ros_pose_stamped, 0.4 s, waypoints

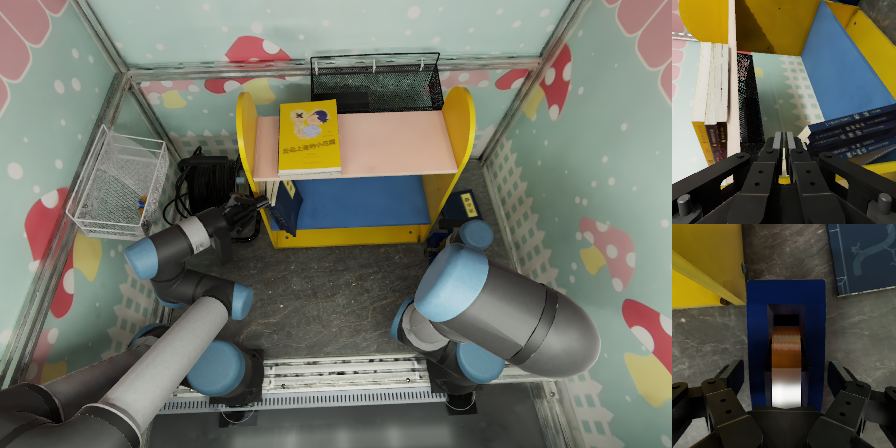R 328 -329 42, 22 -1 -98, -7 -100 0, 72. L 352 200 359, 62 -73 -27, -22 17 -96, 4. Camera -103 46 1075, 48 -3 -88, -4 -100 1
right_pose: {position: {x: 0.3281, y: -0.3293, z: 0.0416}, orientation: {x: 0.993, y: -0.036, z: 0.111, w: 0.003}}
right_gripper: {position: 0.0724}
left_pose: {position: {x: 0.3520, y: 0.2002, z: 0.3587}, orientation: {x: -0.296, y: 0.741, z: -0.572, w: 0.190}}
left_gripper: {position: 0.0038}

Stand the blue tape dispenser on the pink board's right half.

right_pose: {position: {x: 0.3290, y: -0.3300, z: 0.0531}, orientation: {x: 0.993, y: -0.036, z: 0.116, w: 0.003}}
right_gripper: {position: 0.0228}
left_pose: {position: {x: 0.3520, y: 0.2001, z: 0.3586}, orientation: {x: -0.296, y: 0.741, z: -0.572, w: 0.190}}
